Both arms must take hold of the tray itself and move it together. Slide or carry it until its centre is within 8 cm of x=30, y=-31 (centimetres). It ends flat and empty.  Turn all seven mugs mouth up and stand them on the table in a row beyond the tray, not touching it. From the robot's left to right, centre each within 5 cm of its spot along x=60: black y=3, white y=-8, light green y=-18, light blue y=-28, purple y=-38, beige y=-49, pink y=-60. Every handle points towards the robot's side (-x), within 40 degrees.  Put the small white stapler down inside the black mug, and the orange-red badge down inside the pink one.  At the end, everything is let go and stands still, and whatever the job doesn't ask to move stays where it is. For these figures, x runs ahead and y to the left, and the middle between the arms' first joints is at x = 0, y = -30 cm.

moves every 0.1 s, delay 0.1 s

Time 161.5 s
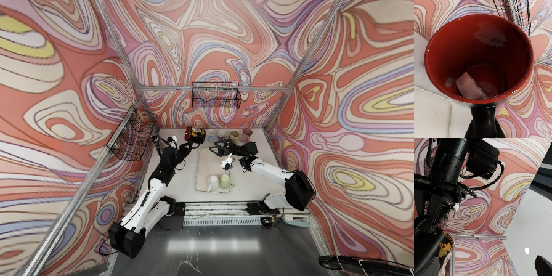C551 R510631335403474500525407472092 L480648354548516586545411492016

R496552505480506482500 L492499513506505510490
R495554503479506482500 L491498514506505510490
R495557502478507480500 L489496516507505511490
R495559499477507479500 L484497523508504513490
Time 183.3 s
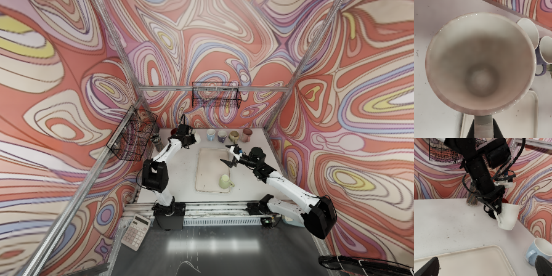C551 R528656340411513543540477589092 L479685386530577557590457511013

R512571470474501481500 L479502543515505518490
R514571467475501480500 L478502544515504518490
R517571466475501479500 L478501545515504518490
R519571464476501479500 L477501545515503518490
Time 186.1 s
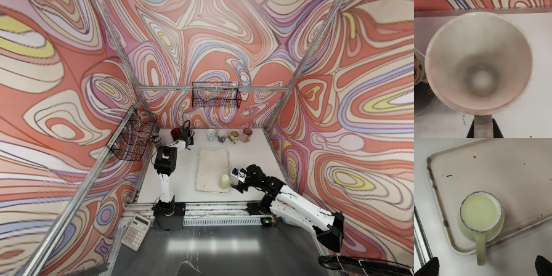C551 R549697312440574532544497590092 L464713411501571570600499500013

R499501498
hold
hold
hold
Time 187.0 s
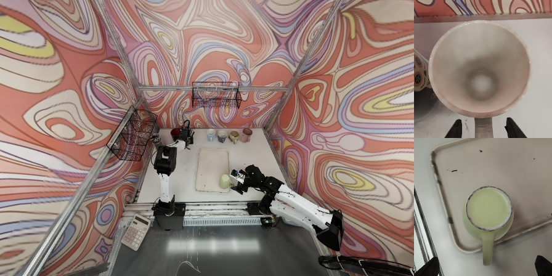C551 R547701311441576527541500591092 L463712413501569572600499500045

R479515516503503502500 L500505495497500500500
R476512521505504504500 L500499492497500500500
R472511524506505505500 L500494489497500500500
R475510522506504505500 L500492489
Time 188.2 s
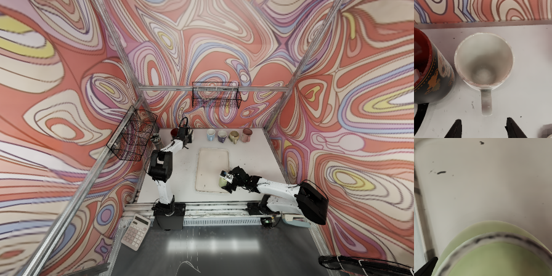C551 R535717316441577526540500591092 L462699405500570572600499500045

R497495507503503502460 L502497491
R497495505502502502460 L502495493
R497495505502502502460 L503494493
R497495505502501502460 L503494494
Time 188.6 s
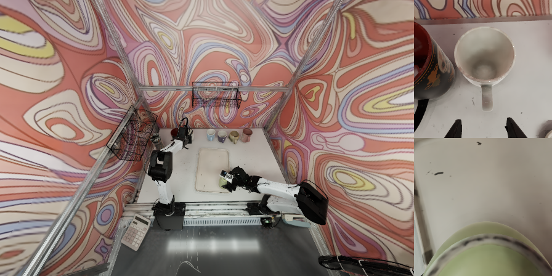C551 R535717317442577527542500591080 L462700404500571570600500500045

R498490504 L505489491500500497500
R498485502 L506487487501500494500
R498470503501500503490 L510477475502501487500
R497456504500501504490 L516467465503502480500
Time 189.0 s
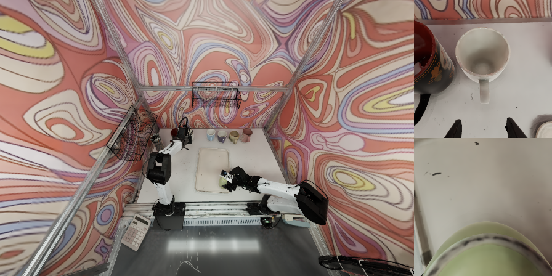C551 R536717317442577528543499590080 L462696401501570571600497501045

R491445510496502510490 L521458459504502475500
R487442513493503515490 L524454458505502472500
R487447515488504519490 L525456456504503471500
R487450512485503522490 L527461455503504470500
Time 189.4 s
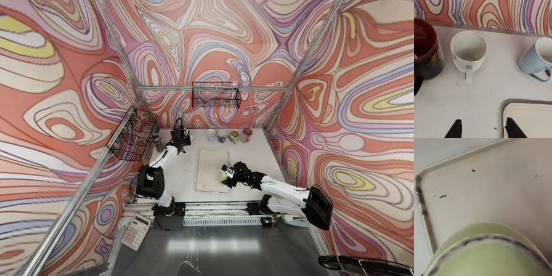C551 R534704321438573529547505588080 L466681387515563576597476500045

R486447511484502525490 L528462455502504470500
R485443512484501527490 L528462455502505470500
R485440512484500528490 L528460455502505470500
R485438512484500528490 L527460455501505470500
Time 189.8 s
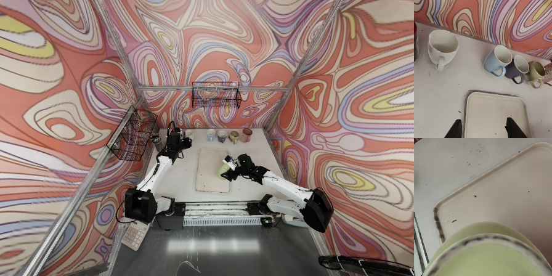C551 R532693327427563525551527581080 L472666372532551580587450496045

R486435512485500529490 L527460455501505470500
R486432513486500530490 L526460456501505470500
R487430514487500530490 L525461456500504470500
R487428515488500530490 L524460457500504471500
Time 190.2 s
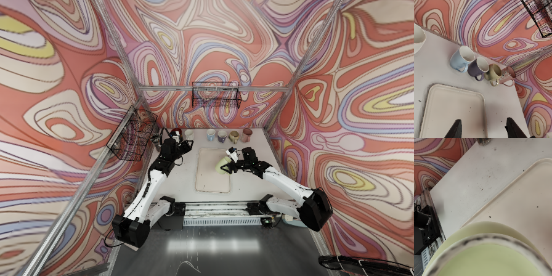C551 R531682332417551522549549572080 L477653358546536581571431491045

R487427516489500531490 L523460459500504471500
R487427516490500531490 L520461461500502472500
R487427516490500530490 L515468470500500476500
R486426517491501530490 L511471479500499480500
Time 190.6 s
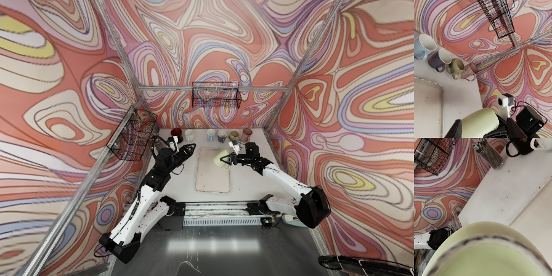C551 R527668339408531522538574556080 L486636338560515579544412483045

R485425518492502530490 L505483495499497487500
R484426518493503530490 L502491504499496492500
R481427518494503530490 L500493508501497496500
R479428518494504530490 L501494507502498497500
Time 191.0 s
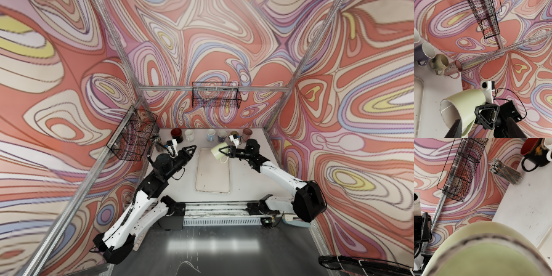C551 R523657346404513525522589540080 L487632334561509579533407485045

R475430519495505530490 L502493506502499498500
R474431521495507530490 L503493506503500498500
R471434522496508530490 L503494505
R471437521496509529490 L503496504
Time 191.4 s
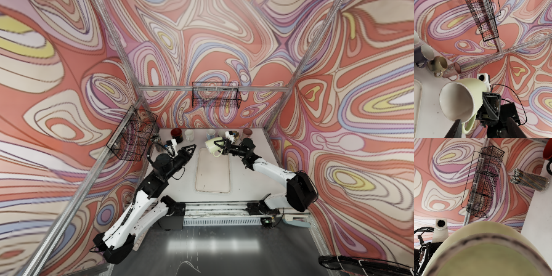C551 R513648352404496528503597524080 L487631334560507580532406484045

R480443516499509525490 L503499502
R485447514501509522490 L502501501
R489449513503508520490 L501502500
R489451512504508519490
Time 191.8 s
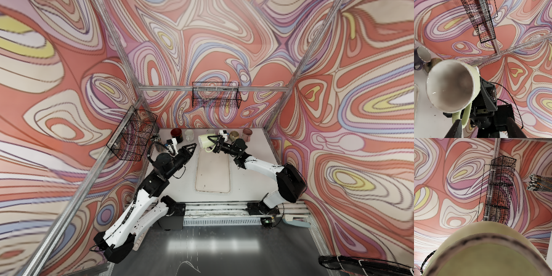C551 R503643356408485536489599513080 L488630335560505580531406483045

R490455509505507517490 L501502499
R494457507505506516490
R498457505507505514490
R500457504508505513490
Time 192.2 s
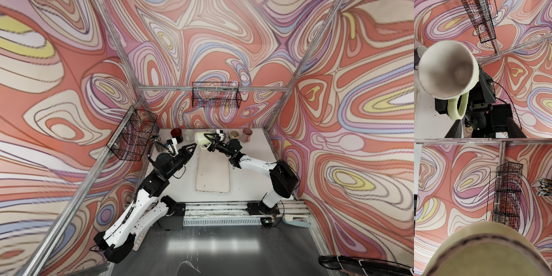C551 R497642359411480541481598508080 L488630335560505580531406483045

R500457503508504512490
R499458501508503512490
R498460501508503512490
R498461501508503512490
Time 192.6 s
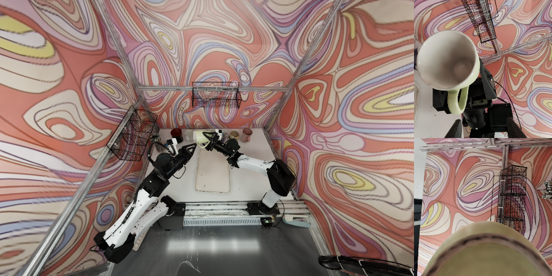C551 R495641361413477543478597507080 L488630335560505580531406483045

R501462500508503511490
R504461499509503510490
R506460498509503509490
R506460498510502509490
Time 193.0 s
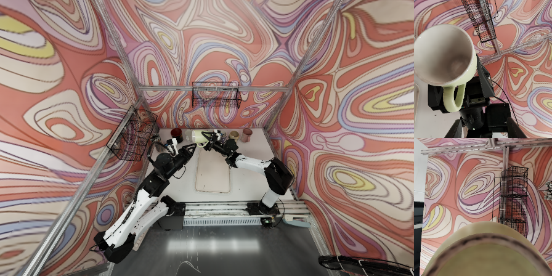C551 R493641362414476545476597505080 L488630335560505580531406483045

R506460497510502508490
R506460497510502508490
R506465496509501507490
R505476496507501505490
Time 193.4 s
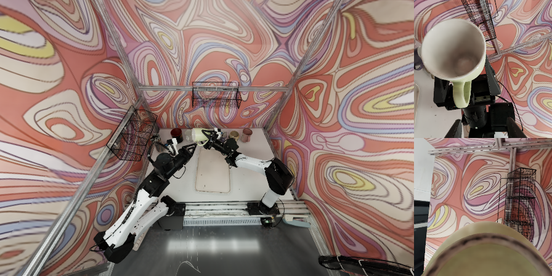C551 R494636362415471545472596509080 L488630335560505580531406483045

R504487497505501503490
R502493498
R502496498
R501498499
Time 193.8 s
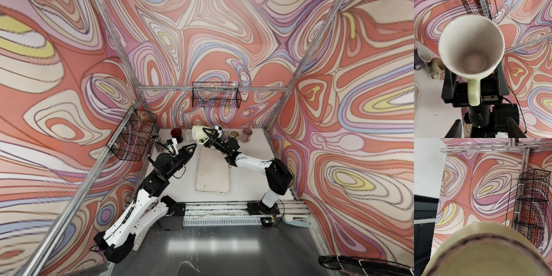C551 R494632361417465544468594514080 L488630335560505580531406483045

R501499499
R501499499
hold
hold
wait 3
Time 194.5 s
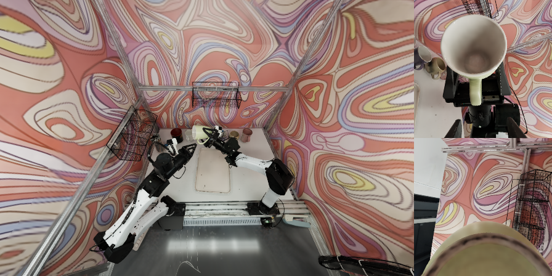C551 R495631361417465544468594515080 L488631335560506580531406483045

hold
R499502500
R499502500
R499502500 L501501503500501500500
R499502501 L502503506500503500500
R500502501 L508505514500505500500
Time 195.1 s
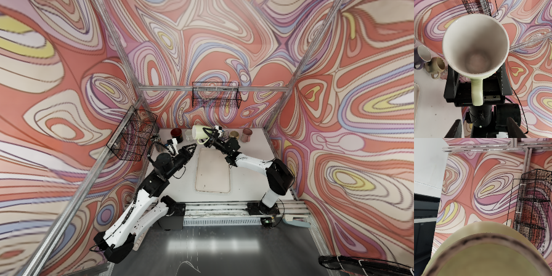C551 R495631361417465543468594515080 L488631335560506579531406483045

R500502501 L514506523500506500500
R500502501 L523504529501506499500
R500502501 L527500530502505499500
R500502501 L522493523504503498500
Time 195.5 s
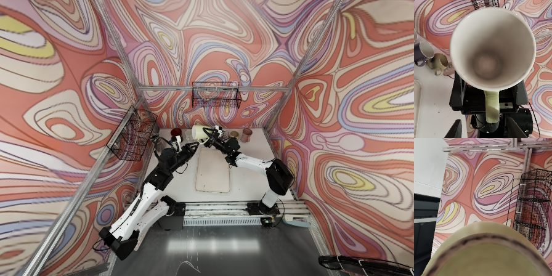C551 R495631361417465543468594515080 L491635341563510577532406485045

R500502501 L515486516506501497500
L508483508506500497500
L504484504505499497500
L501483502505499497460
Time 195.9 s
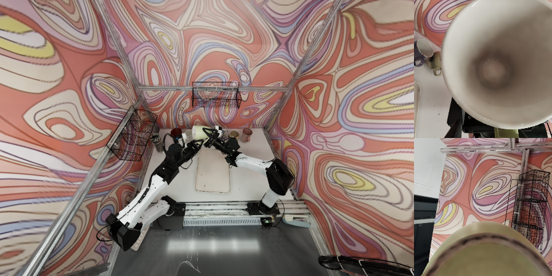C551 R494632361417466544469594514080 L497638348565511575533407486045

L501483502504499497460
R501497499 L499489503502498499475
R502496499 L498496503500498500489
R501497499 L498496504500498500489
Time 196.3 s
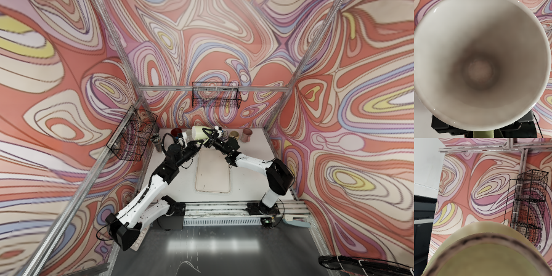C551 R494632361417467544470594514080 L498635347567507574530406482013

R501497499 L497496503501498500489
R501498499500499501514 L497497501
R501498499500499500514 L496496500
R502499498500499500513 L497498501
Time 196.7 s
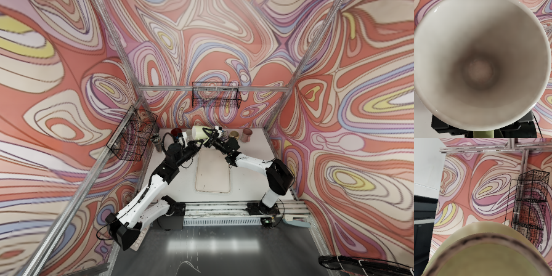C551 R494631361417466544469594514086 L498635347566508574531406482012

R503503498 L497495500
R514508491 L497495500
R526513485 L498495500
R535516480 L497496503501499500490
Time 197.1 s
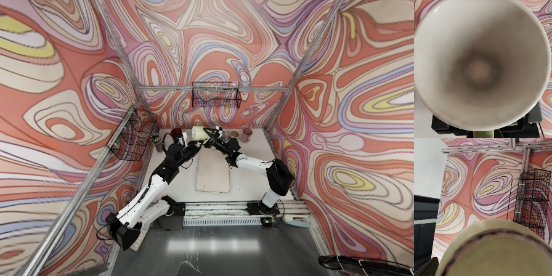C551 R496632360417465544468594513093 L498636347567509574531407483012

R538517481 L496495506502498501490
R533518484 L496496508502498502490
R527520489 L495502519500498508490
R520527493497500496500 L496503526500500513490
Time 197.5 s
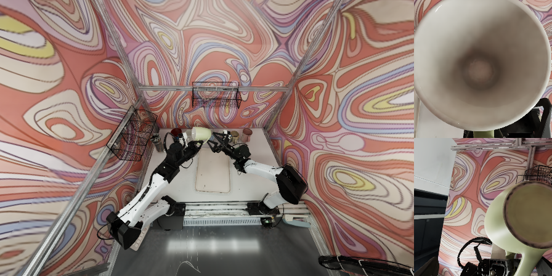C551 R509632352418461542465592516093 L497639349565514575535407487012

R512525498497501496500 L494510535500500518490
R501531503494500493500 L497508533501503520490
R493538510491500491500 L501497522504506515490
R490542513488500489500 L503493521506507514490
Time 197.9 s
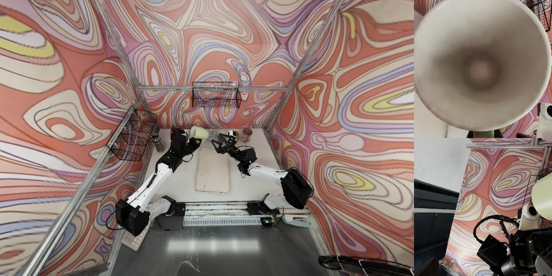C551 R515628348421453539459588524093 L494650361556536575554416500012

R490544514488500489500 L504494524506508514490
R489545514487500488500 L505493523506507512490
R490542514488500489500 L504499526505507513490
R490536513489500490500 L502503527504506514490
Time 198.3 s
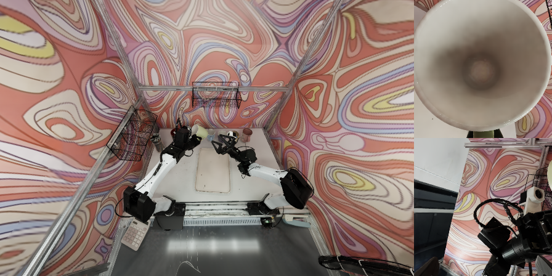C551 R516630348420454539460589523093 L493655368552547572566425501012

R491528511491500492500 L501500527505505513490
R494519507494500494500 L501503530505505513490
R497510504497500497500 L500506530504504514490
R498505501 L500504531504504514490
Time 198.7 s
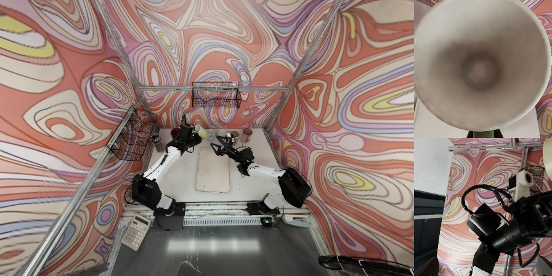C551 R513638351417464542467593515093 L493665376545560566579439502012

R499501500 L499507532504503514490
R500500500 L499509532504503515490
L498510532504503514490
R501498499 L498513533503503514490
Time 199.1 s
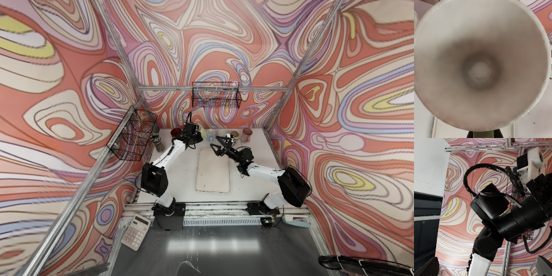C551 R513639351416466543468594513093 L492674385534570563589454502012

R501498499 L498515533502503514490
R501498499 L498516534502502515490
R500498499 L497517534502502515490
R500498499 L497519533502501515490
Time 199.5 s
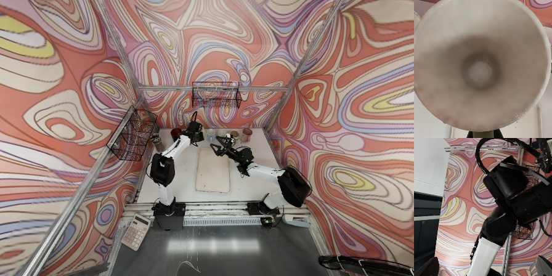C551 R513639351416466543468594513093 L491685394523577559595470502012

R501498499 L497520532501501515490
R501497499 L499510524503501511490
R500497499 L499512523502501510490
R500498500 L499514523502501510490
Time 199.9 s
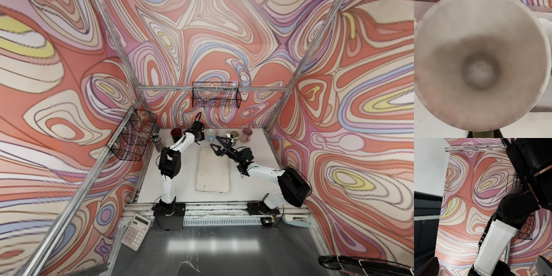C551 R513639351416466543468594514093 L490695402512582556599484502012

R500498500 L500516527502501511490
L500511520502501508490
L499512512502500505490
L500508508503500503490
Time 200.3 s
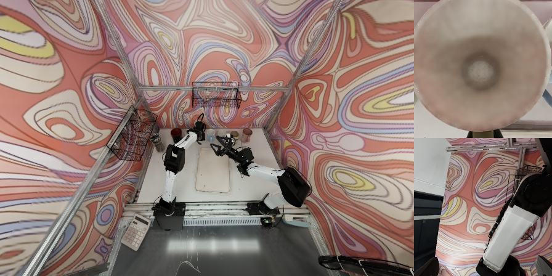C551 R513639351417465543468594514093 L488704408503584554600496501012

L502506510505500502490
L503509510505500501490
L503511509504500500490
L503511507503500500490
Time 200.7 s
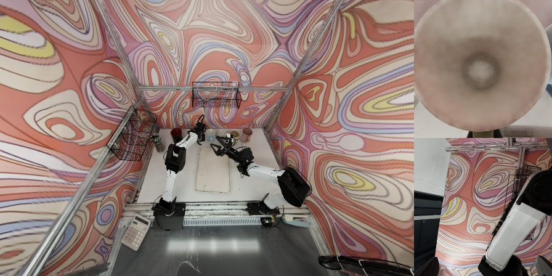C551 R513639351417465543468594514093 L488707410500584554600499500012

L503509506503500499490
L503508505503499499490
L503507504504499499490
L503508504504499499490
